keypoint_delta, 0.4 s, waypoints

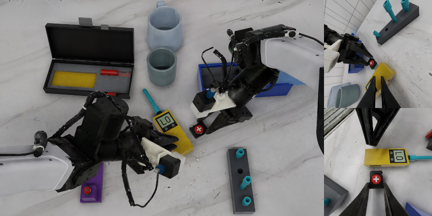R 94 666 318, -60 73 -34, -49 1 87, 29. L 11 643 262, 81 53 26, -20 66 -72, 10. Camera 703, -1 88 47, 100 1 0

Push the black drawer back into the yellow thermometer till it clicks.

R498511495495498505502499496 L501517504500495511497500505
